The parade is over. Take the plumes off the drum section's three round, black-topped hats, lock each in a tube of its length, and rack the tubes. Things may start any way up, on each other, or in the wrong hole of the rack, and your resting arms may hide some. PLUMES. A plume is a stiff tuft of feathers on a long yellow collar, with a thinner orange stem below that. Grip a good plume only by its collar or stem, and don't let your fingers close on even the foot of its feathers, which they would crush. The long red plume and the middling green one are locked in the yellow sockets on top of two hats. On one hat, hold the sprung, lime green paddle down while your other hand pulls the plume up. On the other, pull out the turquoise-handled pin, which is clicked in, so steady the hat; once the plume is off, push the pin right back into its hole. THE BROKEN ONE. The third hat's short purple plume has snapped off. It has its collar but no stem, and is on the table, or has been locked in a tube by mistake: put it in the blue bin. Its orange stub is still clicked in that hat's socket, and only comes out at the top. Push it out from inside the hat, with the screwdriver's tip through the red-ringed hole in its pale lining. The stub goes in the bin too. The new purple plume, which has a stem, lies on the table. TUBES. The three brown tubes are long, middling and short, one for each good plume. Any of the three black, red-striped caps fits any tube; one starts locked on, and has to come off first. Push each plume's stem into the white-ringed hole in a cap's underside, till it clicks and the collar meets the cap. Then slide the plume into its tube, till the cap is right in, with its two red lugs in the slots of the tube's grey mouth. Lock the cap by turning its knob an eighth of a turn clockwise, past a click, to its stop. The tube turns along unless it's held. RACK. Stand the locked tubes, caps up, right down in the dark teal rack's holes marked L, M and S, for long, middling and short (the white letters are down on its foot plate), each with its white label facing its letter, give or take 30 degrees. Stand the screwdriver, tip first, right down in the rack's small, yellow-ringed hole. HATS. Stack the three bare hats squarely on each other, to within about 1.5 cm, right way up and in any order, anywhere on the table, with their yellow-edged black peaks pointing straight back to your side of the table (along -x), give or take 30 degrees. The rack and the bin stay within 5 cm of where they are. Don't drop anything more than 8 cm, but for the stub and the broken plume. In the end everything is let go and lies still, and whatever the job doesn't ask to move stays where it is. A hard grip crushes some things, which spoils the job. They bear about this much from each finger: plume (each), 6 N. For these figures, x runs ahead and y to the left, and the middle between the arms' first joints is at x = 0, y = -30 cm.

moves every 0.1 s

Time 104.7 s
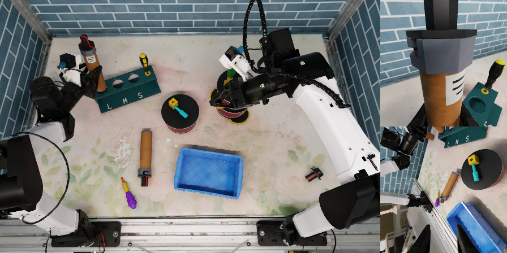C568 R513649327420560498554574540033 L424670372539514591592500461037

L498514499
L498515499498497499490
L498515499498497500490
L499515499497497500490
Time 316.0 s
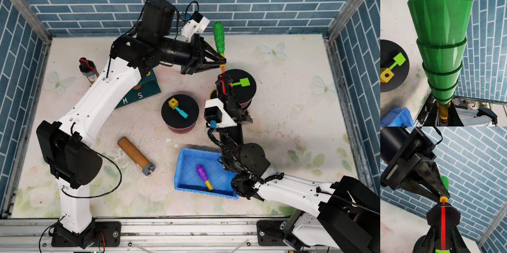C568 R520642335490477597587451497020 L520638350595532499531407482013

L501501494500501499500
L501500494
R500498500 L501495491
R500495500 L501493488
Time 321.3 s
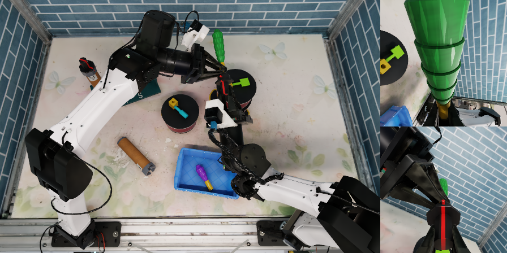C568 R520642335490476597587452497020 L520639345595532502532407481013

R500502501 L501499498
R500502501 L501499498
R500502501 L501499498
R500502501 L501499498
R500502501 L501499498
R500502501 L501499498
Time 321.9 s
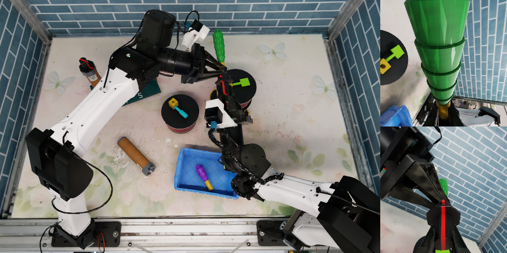C568 R520642335490476597587452497020 L520639345595533501532407482013

R500502501 L501499498
L500498498
L500498498
L500497498
L500497498
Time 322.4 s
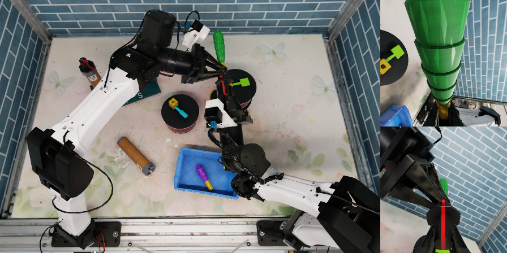C568 R520642335490477597587451497020 L521639345595532501532407482013

L500497498
L500498498
L500498498
L500498498
L500498498
L500498498
L501499498
L501499498
L501499498
L501499498
L501499498
L501499498500501500540
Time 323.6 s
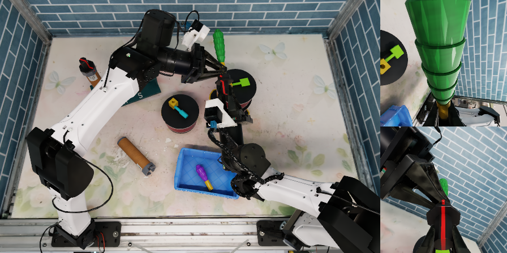C568 R520642335490477597587451497020 L520639345595532500531407482022

L501499498500501500540
L500500499500500500526
R498500498 L499500509503496501505
R498501498 L497499514505494501500
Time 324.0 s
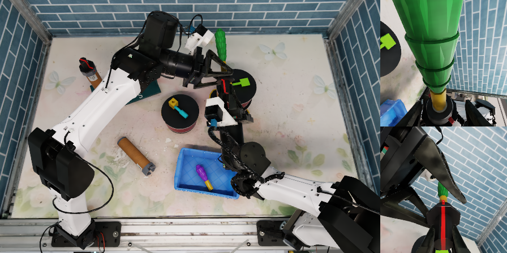C568 R521642336491477597587451496020 L522639341595531493530406484056

R498501498 L497500514505494501500
R499501498 L497499514505494501500
R499501499 L498499511504495501500
L499499508503497500500
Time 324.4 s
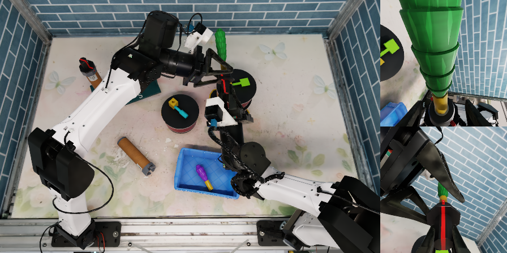C568 R521642336491477597587451496020 L522639343595532497531407482056

L499499505
L498495503
L496493502
L494491501
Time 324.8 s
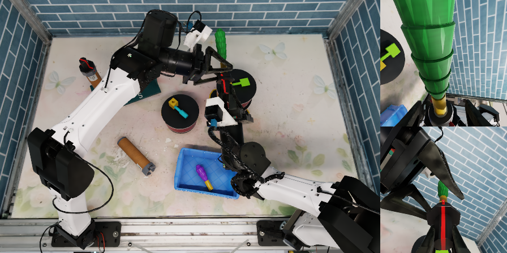C568 R521642336491477597587451496020 L521638344595532499531407481056

L492490499
L491492498
L490492496
L489489495
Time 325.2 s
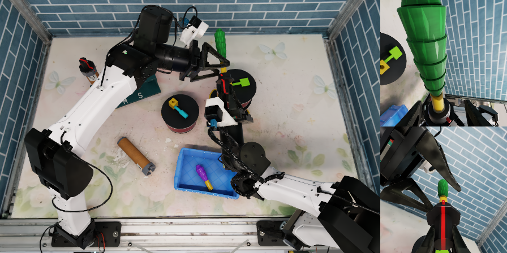C568 R521642336491477597587451496020 L519636345595532501532407480056

L488487494
L486484492
L484482491498503500500
R500502499 L481478489498503499500
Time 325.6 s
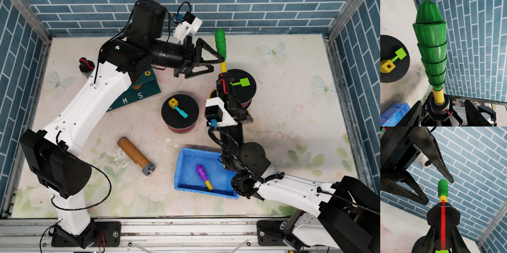C568 R521641336491477597587451496020 L515634347594533503533408481056

R500502500 L478474488498504499500
R500502500 L477483480504506502500
L478489473511508505500
L478501465515511509500
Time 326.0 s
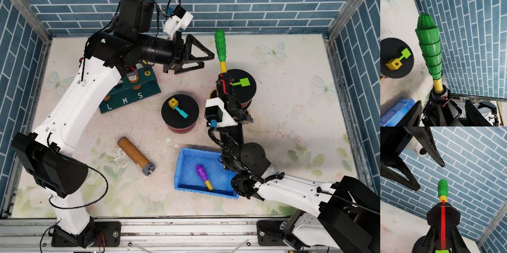C568 R521642336491477597587451496020 L509631346593536503536410473056

L477508463518511511500
L474518463520511512500
L472526465520511513500
L472531468520512514500
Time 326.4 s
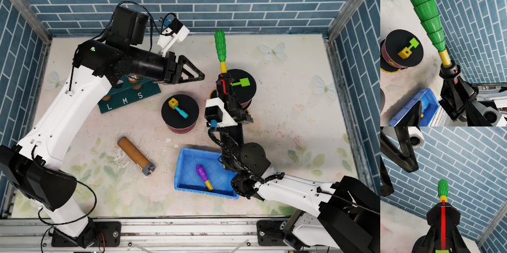C568 R521642336491477597587451496020 L503637337589546501541422453056

L473531470520513513500
L480521476515510510500
L481519478513510509500
L483516479512509508500
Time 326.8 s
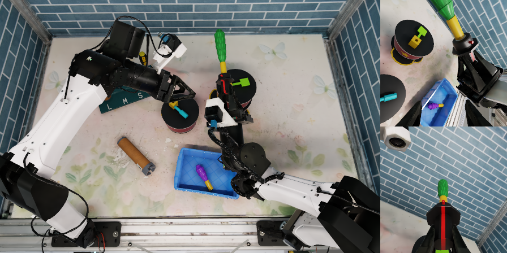C568 R521642336491477597587451496020 L497645332583555501543436436056

L482518478511509507500
L485513481507507506500
L487509483506506505500
L489507485505506504500
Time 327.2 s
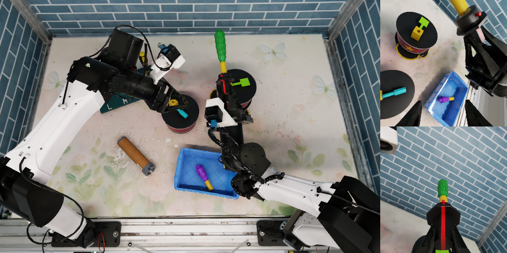C568 R521642336491477597587451496020 L494650329580560501542445428056

L488508483504506504500
L489507484503505504500
L489506484503504504500
L490506484502504503500
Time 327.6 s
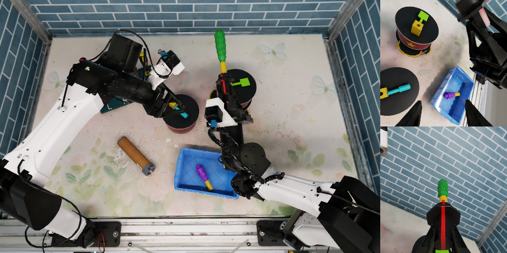C568 R521642336491477597587451496020 L492653328578563501541451422056

L490505484502504503500
L491504485501504503500
L493502487500503502500
L494501488
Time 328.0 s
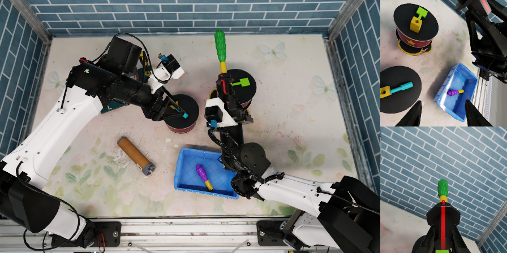C568 R521642336491477597587451496020 L491654327576565501539456419056

L494500487497501501500
L495499488496500501500
L495499488496500500500
L495499488496500500500
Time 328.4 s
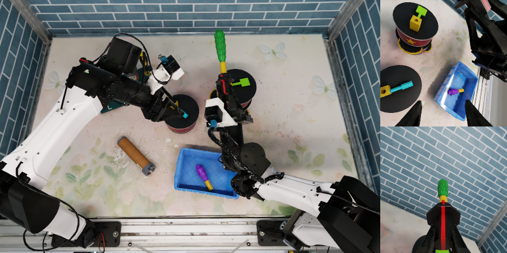C568 R521642336491477597587451496020 L491655326576565501539456419056

L496499489497500500500
L498498492
L500499495
L501500498
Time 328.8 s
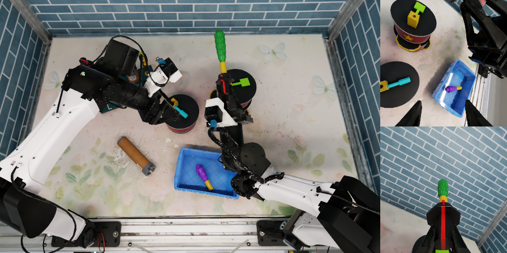C568 R521642336491477597587451496020 L490654324576565500539455420056

hold
L495510494504505503495
L489519489509510506495
L483525486514514509500
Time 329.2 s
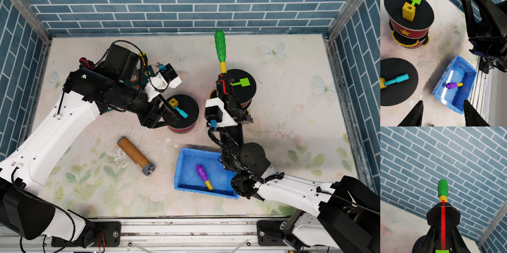C568 R521642336491477597587451496020 L488658321574567497536457417052

L480525487518516510500
L478524489521518511500
L477525491522518511500
L476525492522519511500
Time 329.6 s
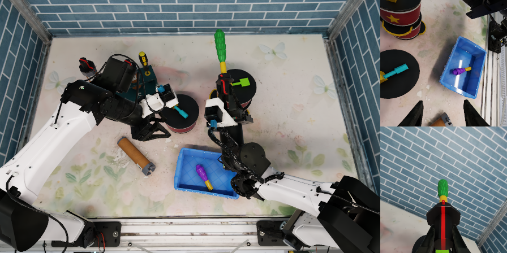C568 R521642336491477597587451496020 L482665315568574497524474407052

L476525492523519511500
L476523494523519511500
L476522494524519511500
L475521496524518510500
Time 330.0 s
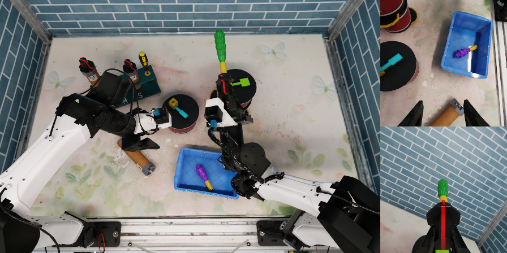C568 R521642336491477597587451496020 L475672310561580499508493401052

L474522496524518510500
L474522497524518511500
L474521498525518511500
L474521499525517511500
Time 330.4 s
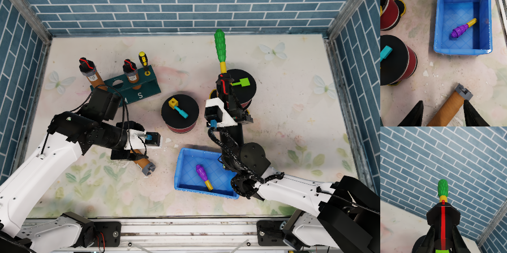C568 R521642336491477597587451496020 L467679306555584506490513401052

L474521499524517512500
L475520500524517512500
L476520501524517513500
L476520502523516513500
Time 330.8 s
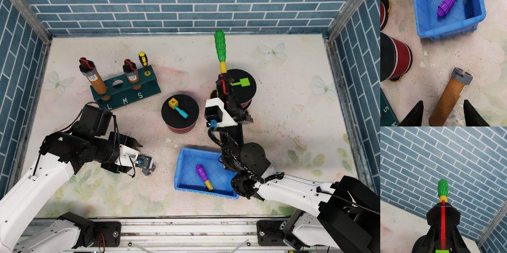C568 R521642336491477597587451496020 L460685302549586515472532409052

L477520503523516513500
L479519505522516514500
L482517506521515514500
L487512508516512511500
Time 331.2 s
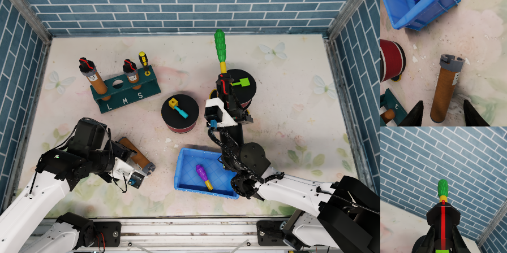C568 R521642336491477597587451496020 L454691300543587524455544422052

L489511509515510510500
L491510509513509509500
L491510508512509509500
L492508508511507509500
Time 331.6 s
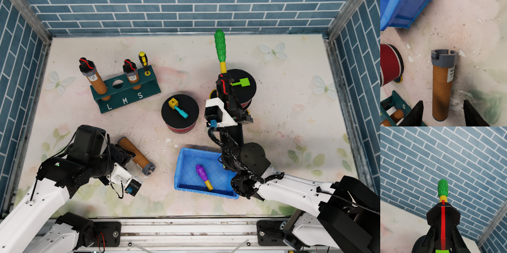C568 R521642336491477597587451496020 L452694300540587529444548432052

L495508510508505507500
L498508510505502505500
L500509510503501503500
L500508509502500503500
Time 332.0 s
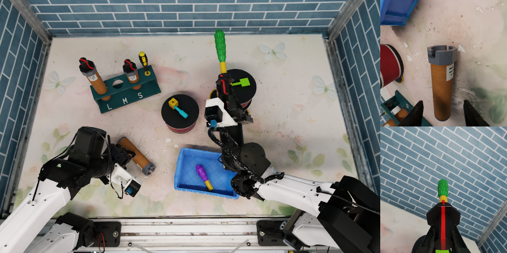C568 R521642336491477597587451496020 L452696301538587532441550436052

L499506507502499503500
L499503506502499503500
L499503505
L499503504
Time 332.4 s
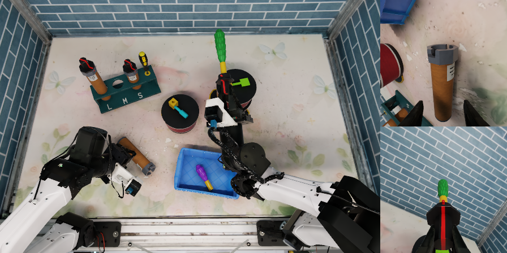C568 R521642336491477597587451496020 L452697302538586533441550437052

L499503504
L499503503
L499502502
hold
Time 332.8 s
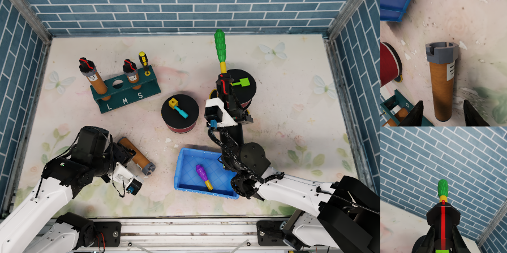C568 R521642336491477597587451496020 L451697303536587534440549437052

hold
hold
hold
L505506503499500500500
L509511506498500502500
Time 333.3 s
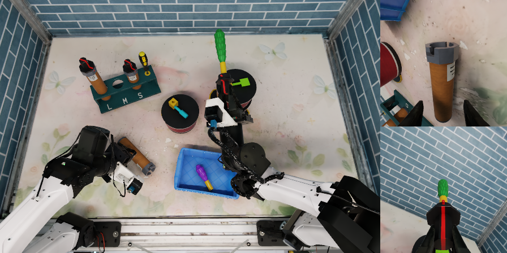C568 R521642336491477597587451496020 L452698303535588533440548437052

L508510506
L506509508
L504506510
L504509509
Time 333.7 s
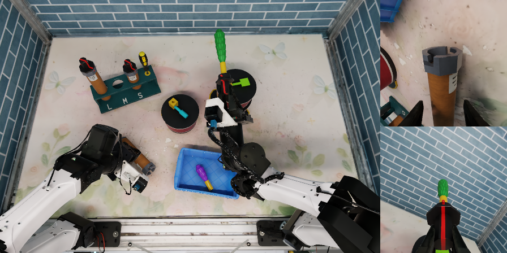C568 R521642336491477597587451496020 L454702305534589531439546436052

L504509506
L503505505
L503504505
L503505505
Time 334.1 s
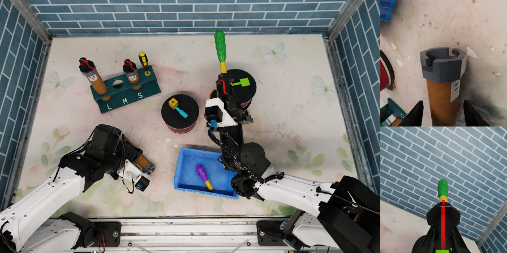C568 R521642336491477597587451496020 L455705306534588532439547436052

L503506504
L502505503
L502504503
L501503502
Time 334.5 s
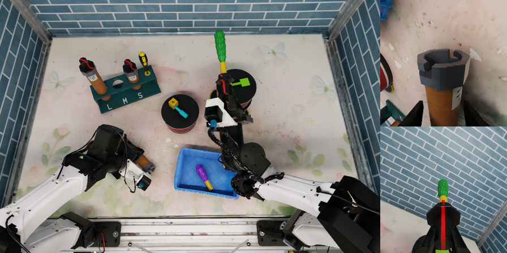C568 R521642336491477597587451496020 L456706307534588532439547436052

L501502501
hold
hold
L500501500500500500493
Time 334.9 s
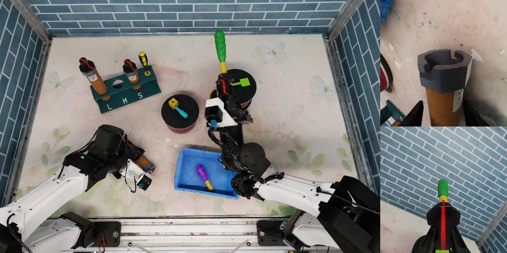C568 R521642336491477597587451496020 L456707307534588533439547436051

L500501500500500500493
L500501500500500500486
L500501500500500500486
L500500500500500500486
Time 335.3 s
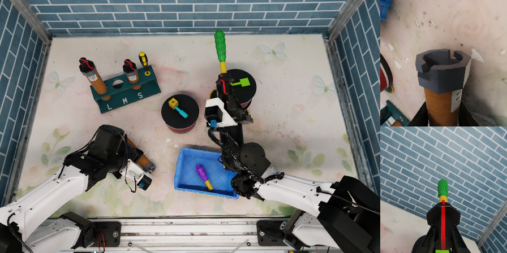C568 R521642336491477597587451496020 L456707307534588533439547436037

L500500500500500500486
L500500499500500500493
L500500499500500500493
L500500499499500500493
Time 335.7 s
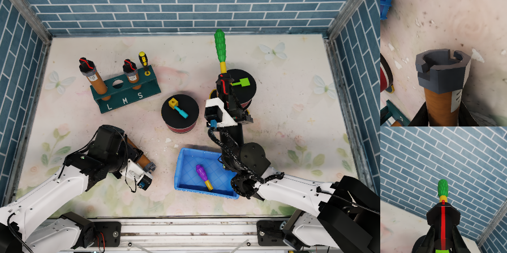C568 R521642336491477597587451496020 L456707307534588533439547436037

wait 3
L500488500
L500475500
R498502502499494497490 L504465511504499497490
R496504505499487495490 L509459524511497493490
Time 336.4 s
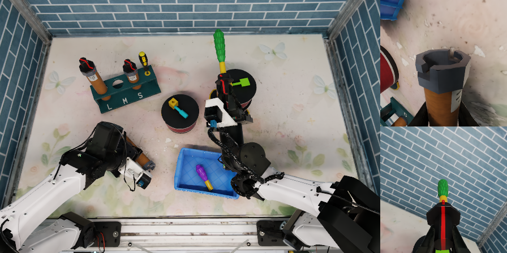C568 R520642336489477597587450498020 L456701308534588533440548436037

R495505504499485494490 L509467524511497492490
R493504502499482495490 L509469530511496490490
R488503499499479495490 L510464538513496488490
R487503498499479496490 L511462542514496487490
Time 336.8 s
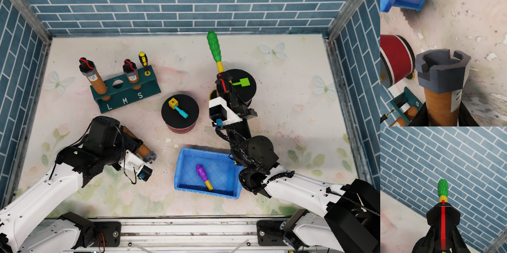C568 R521645339475480595583445510020 L457695314538583541445556438036

R487504496498478495490 L512460544515496485490
R486505494498477495490 L512459544515496484490
R487504493498479496490 L511460541514497485490
R487505490498478495490 L512455543516497484490
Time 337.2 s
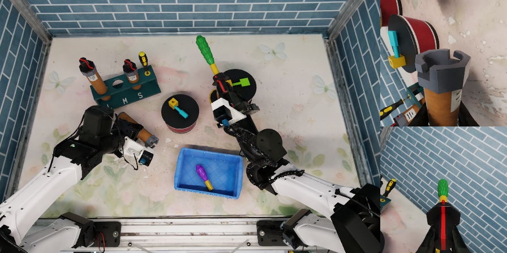C568 R519647339458483589576441525020 L459689324543575551455566440036

R487507487498477495490 L512451544517497484490
R490505486498479495490 L510454539516498485490
R492506482498479495490 L510450540518497486490
R493506478497478494490 L509447540519497486490
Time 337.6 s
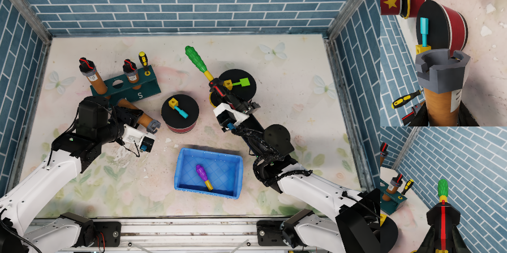C568 R518650337441488580567437540020 L460681333547565560464576446036

R495506479498480495490 L509450537518497487490
R495508476497480494490 L508447539520497487490
R494510475497480494490 L508447537520496488490
R495511475497481493490 L507447536519496489490
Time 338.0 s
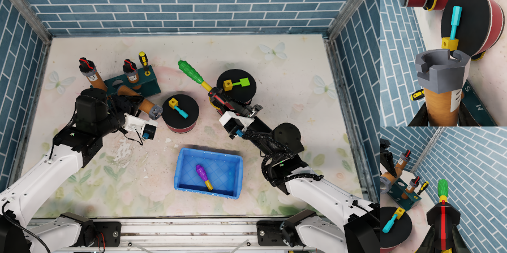C568 R518652332428493569556435552020 L462674342550554568473584453036

R496507480498485495490 L505453529517497491490
R494508483499487495490 L504455526516497492490
R494508485499489496490 L502459523515497493490
R494508487499490496490 L501460523515496494490
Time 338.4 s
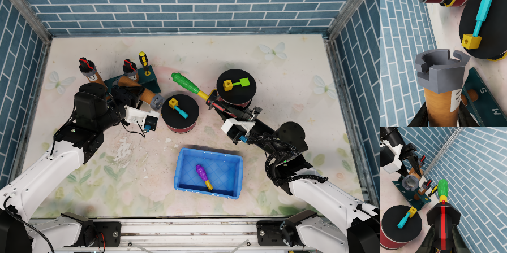C568 R516653328420496560547434559020 L464668346551546573478589459036

R496507489499492496490 L501461522514496494490
R497506491499493497490 L500462520514496494490
R497506492499494497490 L500463519513496495490
R497505493500494497490 L500464518513497495490
